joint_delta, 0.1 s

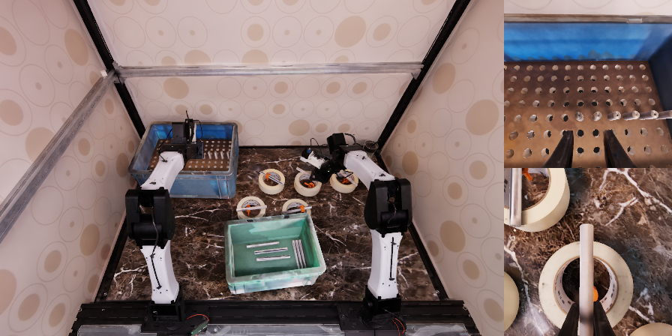R joints 6 127 106 -49 -20 -44, 501 -196 78, 28 37 -89, 80 -60 1, 11. L joints -1 117 101 -26 2 0, 572 292 177, 74 -5 -67, -5 -100 3, 31. Camera -126 66 886, 64 0 -77, -1 -100 0

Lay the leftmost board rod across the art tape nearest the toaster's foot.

R497495497490502499489 L505508489499483504499
